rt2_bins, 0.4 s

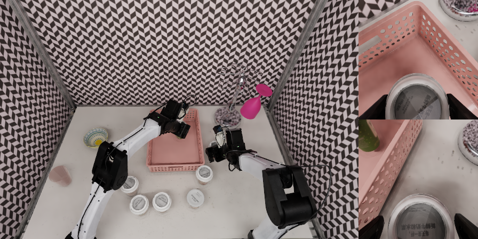R 412 -209 63, 63 27 -73, 40 -92 0, 94. L 513 -44 92, 51 -35 -79, -56 -83 0, 73. Camera -104 -26 884, 64 -1 -76, -1 -100 1

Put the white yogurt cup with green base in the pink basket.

0 129 128 129 128 127 127 0 128 128 128 128 128 128 65
